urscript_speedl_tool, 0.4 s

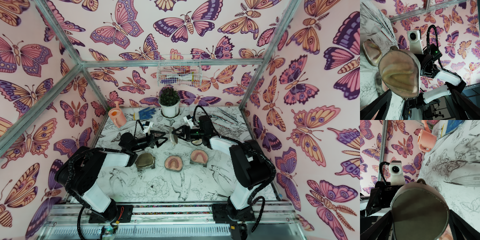R -28 631 413, -96 23 14, 26 92 29, 85. L -91 599 376, 96 -8 27, -1 -97 -25, 95. Camera 798, -1 77 64, 100 1 0

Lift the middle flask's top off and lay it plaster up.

speedl(in_tool([0.021, 0.005, 0.002, 0.20, 0.25, 0.25]), a=5) # right
rq_move(95) # right
speedl(in_tool([-0.014, -0.002, 0.026, 0.01, -0.02, 0.00]), a=5) # left
rq_move(0) # left
